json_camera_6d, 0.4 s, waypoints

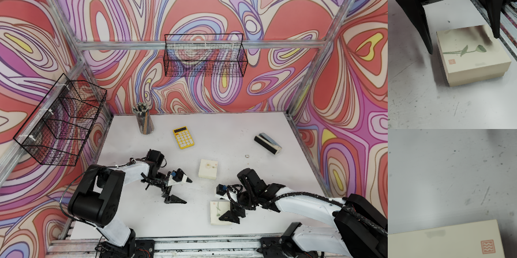R 117 327 766, -72 50 49, 12 -60 79, 91. L -31 262 776, 89 43 15, -25 73 -64, 90. Camera 845, -1 -66 -75
{"right": {"position": [0.117, 0.327, 0.766], "rotation": [-0.684, -0.631, -0.366, 0.124, -0.595, 0.794], "gripper": 0.091}, "left": {"position": [-0.031, 0.262, 0.776], "rotation": [0.383, -0.529, -0.757, -0.245, 0.732, -0.635], "gripper": 0.090}}

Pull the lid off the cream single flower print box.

{"right": {"position": [0.114, 0.344, 0.757], "rotation": [-0.708, -0.545, -0.450, 0.014, -0.647, 0.762], "gripper": 0.091}, "left": {"position": [-0.031, 0.262, 0.776], "rotation": [0.384, -0.529, -0.757, -0.245, 0.732, -0.635], "gripper": 0.091}}
